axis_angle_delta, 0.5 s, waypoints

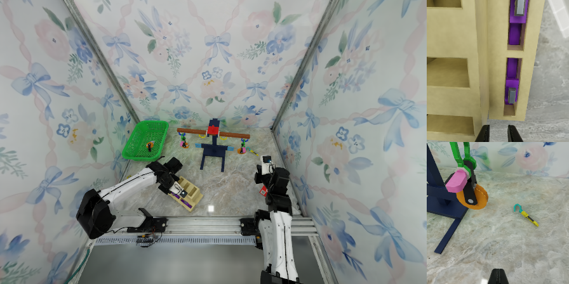R 248 -299 223, 89 15 -43, 17 -99 0, 0. L 176 179 98, 5 -3 -100, -84 54 -6, 18. Camera -121 -56 898, 63 0 -78, 0 -100 0

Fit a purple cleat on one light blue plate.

right position: 0.0 -0.1 0.1; rotation: -0.07 0.99 0.11 0.2
left position: -1.1 0.6 -0.2; rotation: 0.55 0.81 -0.19 2.9; gripper: 1.9
